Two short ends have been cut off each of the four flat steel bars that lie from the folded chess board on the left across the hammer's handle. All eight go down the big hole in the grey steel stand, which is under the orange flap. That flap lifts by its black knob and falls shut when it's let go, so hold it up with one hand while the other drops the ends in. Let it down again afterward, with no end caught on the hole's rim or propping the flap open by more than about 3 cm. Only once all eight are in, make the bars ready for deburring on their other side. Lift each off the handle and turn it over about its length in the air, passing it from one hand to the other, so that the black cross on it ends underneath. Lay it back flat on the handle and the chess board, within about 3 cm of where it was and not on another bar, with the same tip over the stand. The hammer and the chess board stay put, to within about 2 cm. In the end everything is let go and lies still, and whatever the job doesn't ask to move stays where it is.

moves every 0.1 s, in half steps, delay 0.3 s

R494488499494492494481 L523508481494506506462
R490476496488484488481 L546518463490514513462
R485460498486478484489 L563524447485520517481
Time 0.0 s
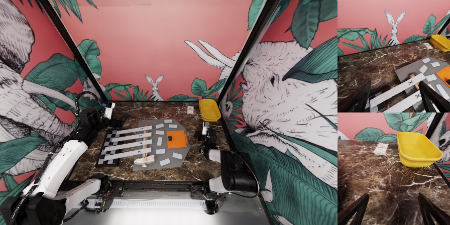C551 R564686357507545589600494495092 L421639357536545582593493463091

R486452508494480487500 L542514458491514515500
R482456506492480486500 L536516457489512517500
R476470497485478486500 L540518454490514520500
R468468494483474482500 L554518447488518523500
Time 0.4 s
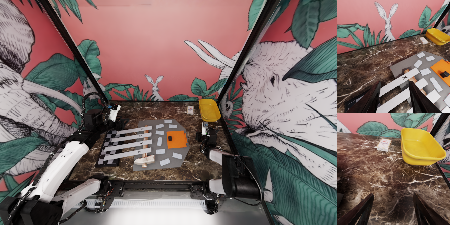C551 R563683356503550587599489503073 L431642351541552575589494455054

R475464499490478486500 L539506460492514516500
R467466496490476486500 L533506462491512518500
R465472492488476485500 L537504459493512519500
R456468492486472484500 L557508450490518520500
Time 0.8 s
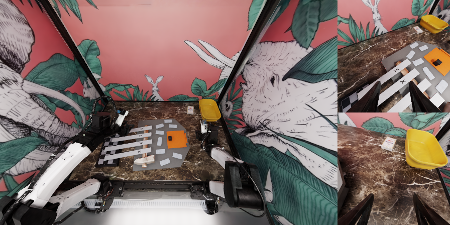C551 R561681355500556583598484511073 L438647345543560567585498448054

R466464498491478488500 L538504465493512515500
R467466496491478488500 L533510469491508515500
R466470493489476484500 L535514465488508519500
R459468491487474483500 L554516454487516520500
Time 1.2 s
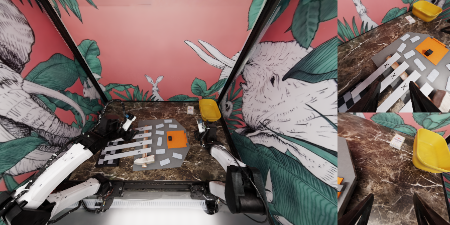C551 R555679354494564577594479525073 L448650336545568558578502437054

R470466495494480487500 L537508467492510514500
R471468494492480486500 L533510469491508515500
R471470489489480484500 L537512467489508517500
R463466491488476481500 L555518456487514518500
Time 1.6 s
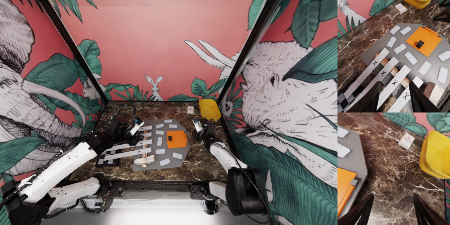C551 R551678353490569571590476536073 L455654330543575550572505431054

R474470496492482486500 L539512468490510513500
R476480492491482485500 L533514469489508514500
R474486489486480484500 L540514466488508516500
R462484489484476481500 L555518456487514518500
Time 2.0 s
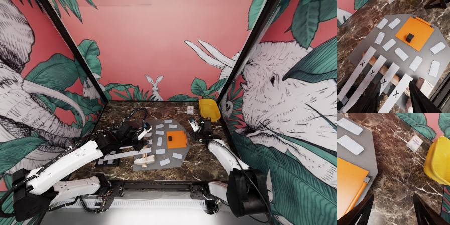C551 R545675351488574566584472547073 L463658323540582541565506424054

R473484495488482485500 L538514465490510513500
R475488491486482484500 L534518467491508515500
R475490487484480483500 L539518463489510517500
R463488487483476482500 L555524456486514519500
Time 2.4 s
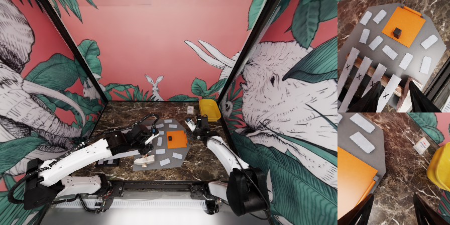C551 R541674350487579560577470557073 L471662317536587532558506419054

R473486490488480485500 L538518465489510514500
R474488489488482485500 L533522466489510514500
R473492486484480483500 L538524462488512516500
R465490485483476482500 L553532455484518518500
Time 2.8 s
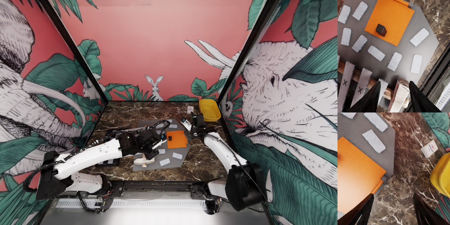C551 R536673349487584552568470566073 L479666310531592524550506414054

R474490489488482485500 L539526463486514515500
R478490486486482484500 L529536464485514517500
R474492484483480482500 L528544463484516518500
R466490486481476481500 L538556462483518520500
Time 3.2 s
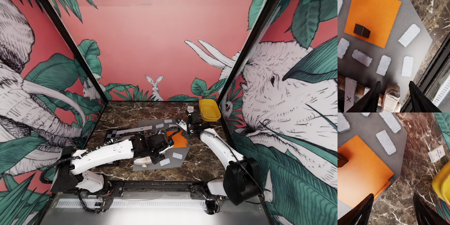C551 R531673347487588545559470575073 L487671305525595517543505410054

R456492480479470477500 L525542466486516515500
R453494473474466474500 L509520477490510508500
R448496470471462470500 L501496491493506503500
R450498467470462469500 L500490496
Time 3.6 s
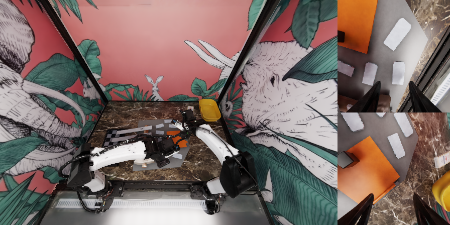C551 R525672346490592537549472583073 L492680300517598509537502407054

R455502463468462468500 L499490497
R459504460466462467500 L498494496
R460506461467462466500 L497498498
R461506460465460465500 L496500500
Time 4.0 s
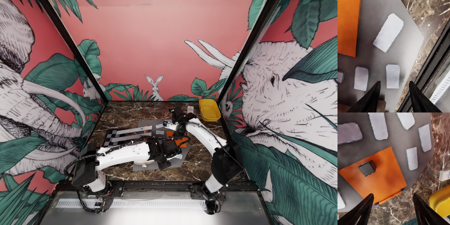C551 R515672344495597525529478593073 L493681298516599506534500406054

R469512459466462467500
R479516461468466468500
R493516465472472473500
R505516470480480478500
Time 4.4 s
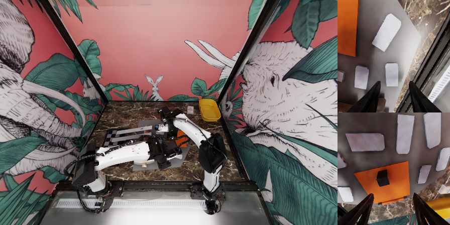C551 R504674342505599512508488599073 L493680298515599504533499405054

R512514477485488486500
R513512482490494489500
R512518484491496492500
R512524484491496492500
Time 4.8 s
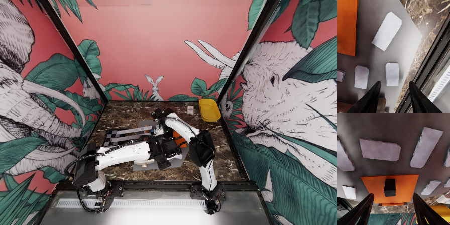C551 R500677339513599503495497600073 L493681298515599504533499405054

R512528484491496492500
R510526487493496493500
R509518489494496494500
R509514489494496494500
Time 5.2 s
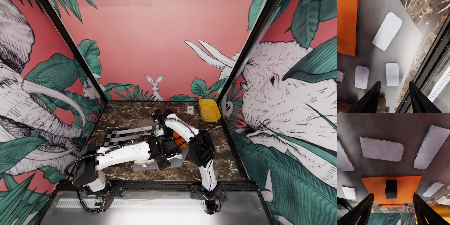C551 R501679338514599502494498600072 L493681298515599504533499405054

R509508489494496494500
R509506489493498493500
R510504487493498493500
R510504487493498493500
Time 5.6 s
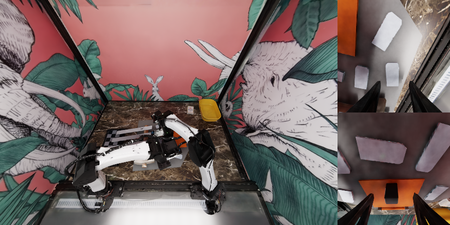C551 R501681338514599503493498600072 L493681298515599504533499405054

R509504489493498493500
R506502490494498494500
R504500493
R499496497
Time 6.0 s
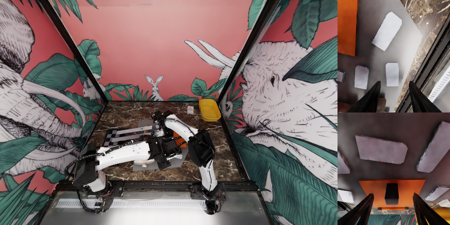C551 R501682338516599501493500600072 L493681298515599504533499405054

R497494501
R496496502
R495496504
R498496503
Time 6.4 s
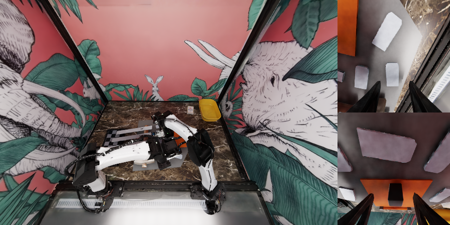C551 R503682337518598499493503600072 L493681298515599504533499405054

R498498503
hold
hold
R495508504502500501484
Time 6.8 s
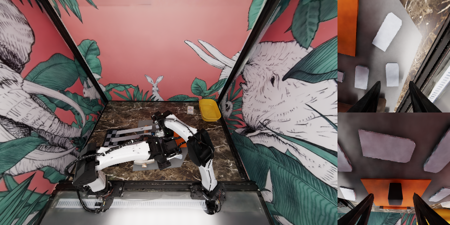C551 R502682337518598499492502600072 L493681298515599504533499405054

R491516506502500501484
R491516506502500501475
R493516503500500500483
R496512502500500500491
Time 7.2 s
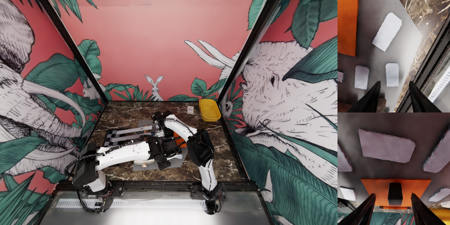C551 R502682337517598500492502600061 L493681298515599504533499405054

R497508501
R499508502
R499508502
R499508502500500500470
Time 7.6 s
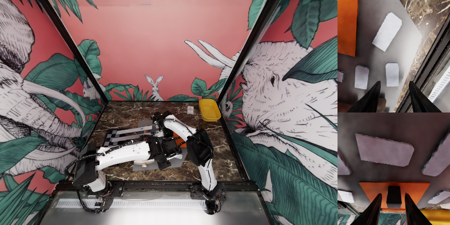C551 R501683337517599500492501600041 L493681298515599504533499405054

R500506500500500500470
R501504498498500499484
R502504497498500499487
R502504497498500499487
R502504497498500499487
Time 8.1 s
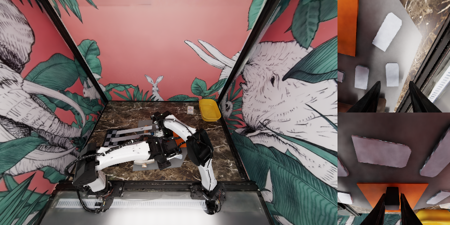C551 R501683338517599501492500600024 L493681298515599504533499405054

R505488496498500515490
R507472497494500532490
R508456495495500546490
R512442496493500557490
R517438496494498560490
R519440495494498560490
R524444496492498559490
